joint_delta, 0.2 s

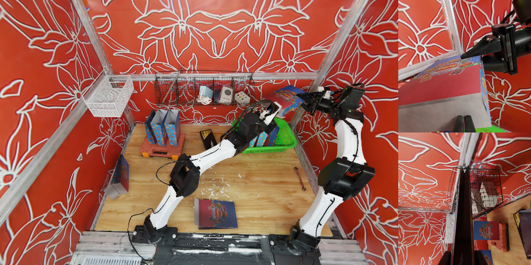R joints -21 116 124 -28 -69 64, 520 -336 407, 66 74 -11, 2 -16 -99, 24. L joints -52 130 121 16 -1 13, 433 -217 383, 64 -75 14, -72 -66 -21, 0. Camera -151 72 881, 67 6 -74, 7 -100 -2

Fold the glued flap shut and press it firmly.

R513498498490478491496 L497483478531505492500
